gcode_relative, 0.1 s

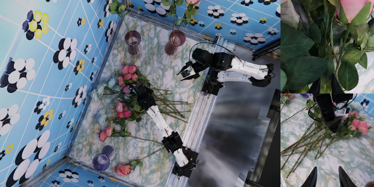R 243 -193 235, 49 58 -65, 77 -64 1, 35. L 407 -59 45, 11 -37 -92, -13 -93 35, 17. Camera 405 40 1210, 2 -6 -100, -93 -36 0

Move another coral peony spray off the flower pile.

T1 G91 G1 X-0.1 Y-0.2 Z-0.4 A0.0 B0.0 C0.0 S36.3
T2 G91 G1 X0.0 Y0.0 Z0.0 A0.0 B0.0 C0.0 S16.2
